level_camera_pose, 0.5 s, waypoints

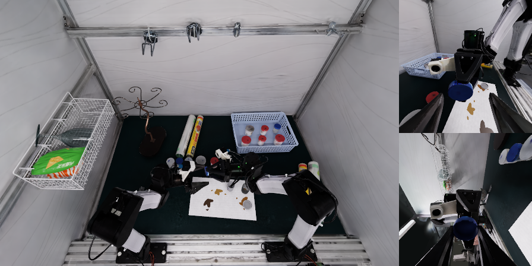R 36 726 359, -100 0 -5, 0 100 0, 38. L 13 733 348, 98 2 19, 19 -4 -98, 80. Camera 905, -1 78 62, 100 1 0
R509681340400500495500600500038 L503683337598502519519496402080

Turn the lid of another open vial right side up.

R509682340400500495500600499028 L504682340597500522523499403080
